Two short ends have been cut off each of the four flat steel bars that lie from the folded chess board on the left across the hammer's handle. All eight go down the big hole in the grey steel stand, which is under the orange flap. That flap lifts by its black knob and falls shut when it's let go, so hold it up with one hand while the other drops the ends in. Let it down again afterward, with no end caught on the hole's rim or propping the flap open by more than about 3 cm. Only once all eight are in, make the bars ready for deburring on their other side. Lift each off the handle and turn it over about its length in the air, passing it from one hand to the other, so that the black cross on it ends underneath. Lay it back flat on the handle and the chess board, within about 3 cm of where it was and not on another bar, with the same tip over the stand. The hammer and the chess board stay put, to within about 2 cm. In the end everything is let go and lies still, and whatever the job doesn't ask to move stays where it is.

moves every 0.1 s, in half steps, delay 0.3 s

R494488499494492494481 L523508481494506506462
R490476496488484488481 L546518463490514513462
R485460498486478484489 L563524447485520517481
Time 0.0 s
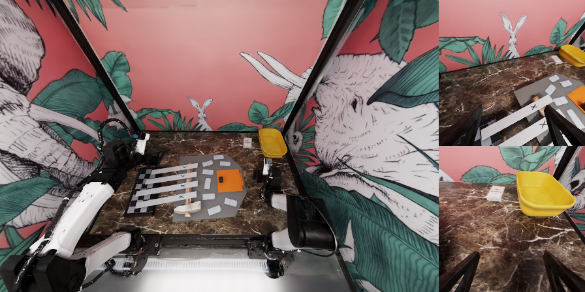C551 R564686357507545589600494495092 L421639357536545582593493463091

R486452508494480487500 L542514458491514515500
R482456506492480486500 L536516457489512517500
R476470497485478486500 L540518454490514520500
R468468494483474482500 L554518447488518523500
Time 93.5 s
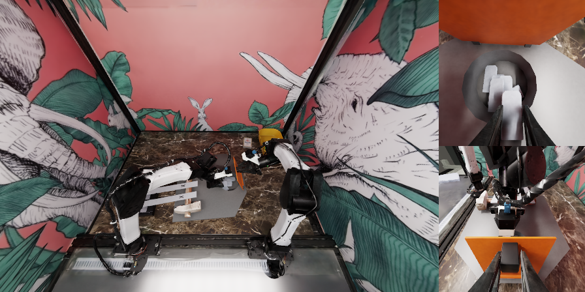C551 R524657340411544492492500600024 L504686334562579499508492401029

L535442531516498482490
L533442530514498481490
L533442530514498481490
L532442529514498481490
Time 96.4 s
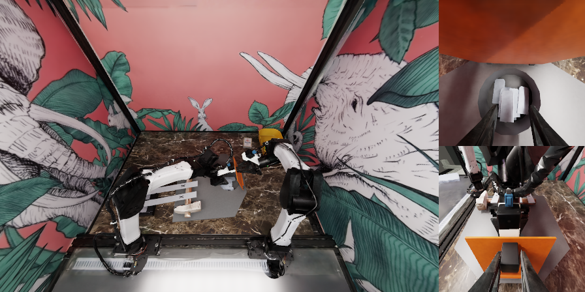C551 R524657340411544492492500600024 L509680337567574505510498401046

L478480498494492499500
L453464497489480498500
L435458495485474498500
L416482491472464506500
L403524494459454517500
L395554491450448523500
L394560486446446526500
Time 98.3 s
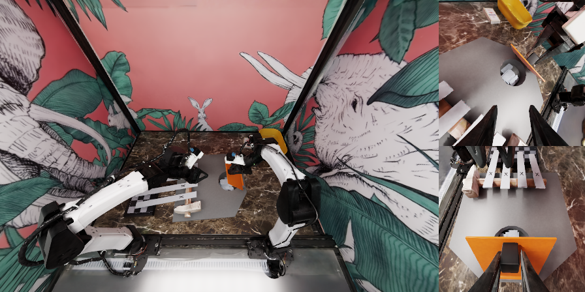C551 R512663339437577493491501600024 L477653331569566529567454442046

R479532496502502452490 L391586468441440527500
R480534497502502452490 L392588466441440527500
R485534498502502454490 L394588463441440527500
R488534497502502454490 L395588461439440526500
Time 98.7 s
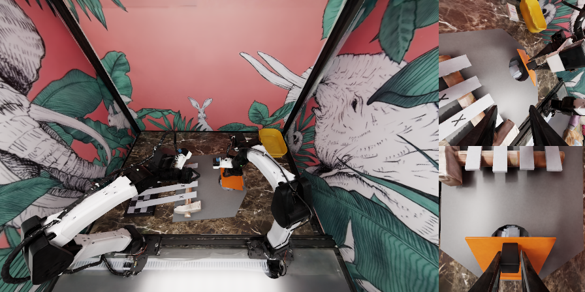C551 R507668339458591496492500600024 L469653329565569533576446464046

R490534496502502454490 L394588458439440526500
R492534497502502454490 L394588458439440526500
R495536497501502453490 L396590455439440526500
R498534496501502453490 L399588454440440524500
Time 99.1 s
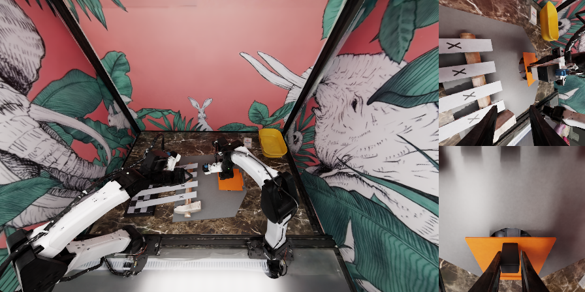C551 R502677338489599499492500600024 L459654326559573535579439495046

R499518497499502471490 L400590452439442523500
R502500497498502487490 L400588452439442523500
R502500497 L404588450439442523500
L407588445437442522500
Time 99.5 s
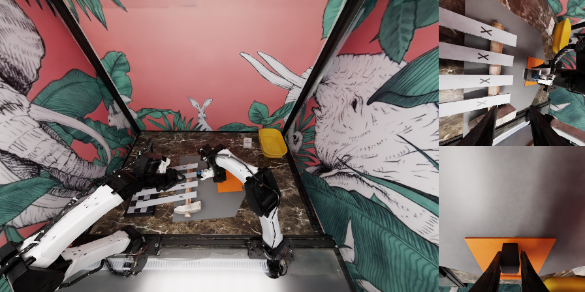C551 R501683338515599501492500600024 L451656323553577536575438523046

R502500497497500498517 L408590443437442522500
R502500497497500498517 L410588444435442521500
R499500497497502501523 L414588442435444521500
R487494506500504512511 L417588440434444520500
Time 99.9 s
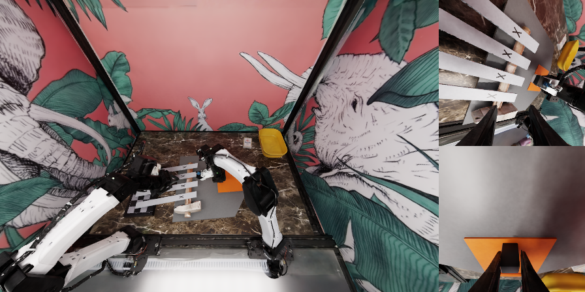C551 R501683338517599501491500600027 L443660321547581535564442550046

R482460510502504515526 L423586438435446521500
R479432511505504515521 L427584439436450519500
R480422509503502514511 L434578440442458521500
R483434504496508526500 L435582438441456520500
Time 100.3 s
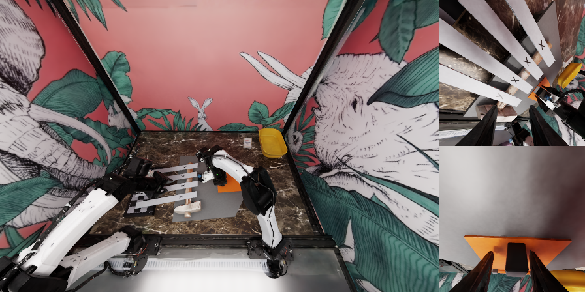C551 R503685336523597499491504599054 L438664320542585532551449569046

R490452494487514537500 L436586437437452518500
R491458492482520548500 L437588438433448517500
R484452495484522556500 L441588435431446516500
R474442493485522562500 L448584435429446515500
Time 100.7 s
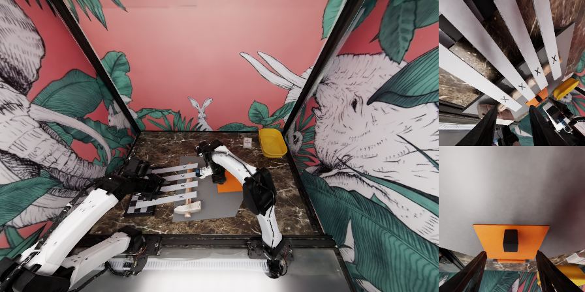C551 R501677337516599497493504600070 L433668319538588529533457584046

R465442488486520564500 L451580435431444513500
R464452490492512551500 L455570437439458514500
R464458490493512550500 L457566436439460514500
R462458493496512549500 L462562436442462514500
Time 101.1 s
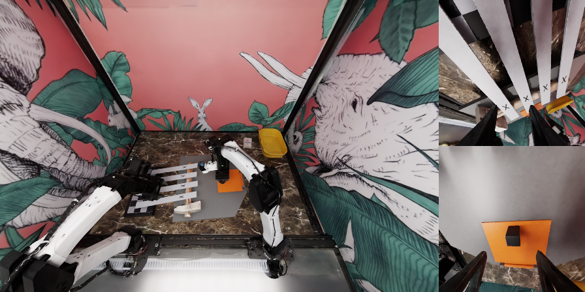C551 R502673337495599486505514599070 L430673318535591523512471595046

R465458495496514549500 L462562436441462515500
R467454501497516550500 L462556436448472515500
R462452500496516552500 L462550436453480515500
R461454499496516552500 L462548436456486518500
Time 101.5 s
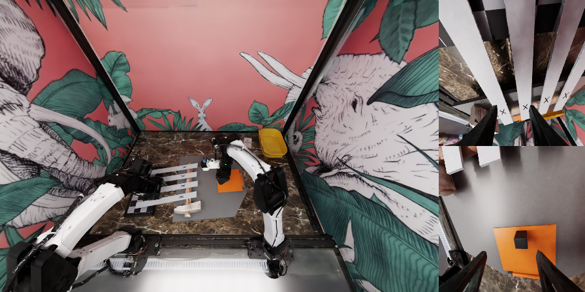C551 R501672335479596479509523597070 L430676318534592519496481598046

R466456502500512542500 L463548435456490518500
R471458505505508534500 L463548435458492519500
R474460508508504526500 L463548435458492519500
R479462508510504522500 L467540440462494516500
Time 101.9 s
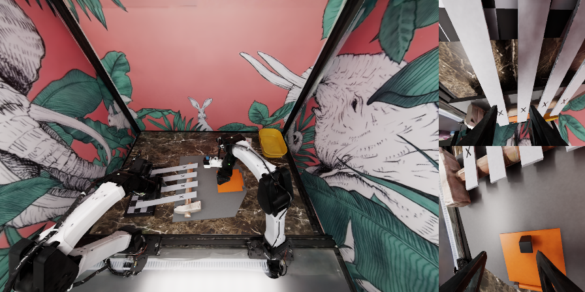C551 R499671333465591476512530595070 L430677318534592518491484598046

R483464508509502520500 L473526445470496514500
R483464508510502518500 L479514454477498511500
R486468508509502515500 L485508460481500507500
R491480506505502510500 L491506469485500505500
